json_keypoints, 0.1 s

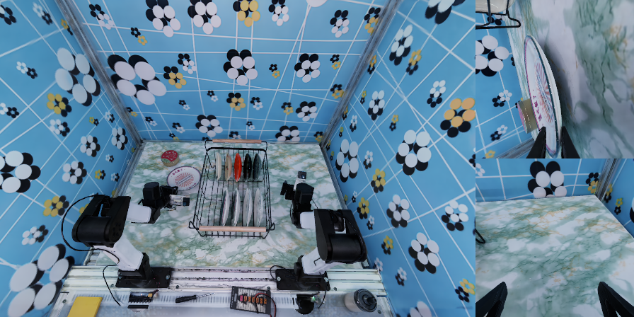R 385 -331 93, 90 -15 -41, -16 -99 0, 93. L 377 260 43, 80 -23 -55, -53 15 -83, 16. Camera -121 -51 901, 63 0 -77, 1 -100 1
{"right": {"points": [277.5, -312.6, 142.1, 394.6, -274.9, 92.6, 376.2, -386.4, 93.1]}, "left": {"points": [281.0, 287.9, 109.6, 367.4, 262.4, 28.3, 386.7, 257.1, 58.5]}}

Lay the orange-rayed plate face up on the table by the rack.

{"right": {"points": [277.5, -312.6, 142.2, 394.6, -274.9, 92.7, 376.2, -386.4, 93.2]}, "left": {"points": [247.9, 293.9, 108.9, 330.4, 268.8, 23.6, 350.9, 264.2, 52.2]}}
